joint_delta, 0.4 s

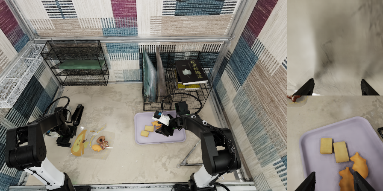R joints 9 91 49 -23 -41 -54, 313 -147 88, 21 69 -69, 95 -31 -2, 57. L joints 12 99 55 -46 -2 -70, 275 368 21, 0 3 -100, 99 -13 -1, 70. Camera -123 -68 909, 63 0 -77, -2 -100 -2

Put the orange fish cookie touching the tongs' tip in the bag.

R398539573353456337499 L500500500500500500501
